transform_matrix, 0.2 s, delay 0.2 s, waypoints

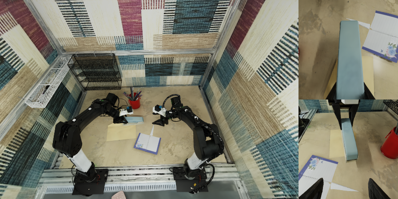R 308 -100 155, 8 88 -46, 100 -9 0, 69. L 318 99 128, 3 -53 -84, -99 -11 4, 33. Camera -132 -74 906, 63 1 -78, -2 -100 -2
right matrix: 0.042 0.996 0.078 0.308 0.459 -0.089 0.884 -0.100 0.888 -0.002 -0.460 0.155; gripper: 0.069
left matrix: 0.117 -0.993 0.027 0.318 -0.838 -0.113 -0.534 0.099 0.533 0.040 -0.845 0.128; gripper: 0.033

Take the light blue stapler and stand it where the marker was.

right matrix: 0.041 0.996 0.076 0.308 0.459 -0.086 0.884 -0.100 0.887 -0.001 -0.461 0.155; gripper: 0.070
left matrix: -0.070 -0.996 -0.059 0.320 -0.770 0.092 -0.632 0.057 0.634 0.001 -0.773 0.148; gripper: 0.022
